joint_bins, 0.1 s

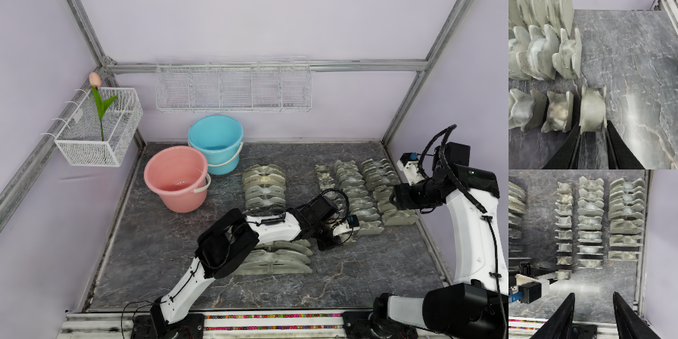R joints -18 75 82 -73 -9 -21, 278 -367 239, 43 4 -90, 7 -100 0, 48. L joints -61 131 94 -10 18 20, 247 -230 44, 4 -72 -69, -100 -6 -1, 30. Camera -122 62 864, 64 -1 -77, -1 -100 0

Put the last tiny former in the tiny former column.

128 128 128 128 128 128 136 128 128 127 129 128 128 0
